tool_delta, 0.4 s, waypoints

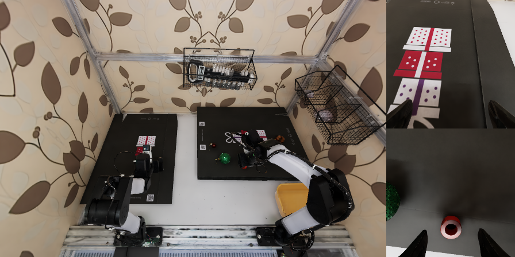R 273 794 439, -3 96 29, 99 -1 15, 61. L -219 840 477, -3 58 82, 100 -2 5, 93. Camera 885, 1 77 64, 100 -1 0

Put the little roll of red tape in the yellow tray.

R495499522500500501499
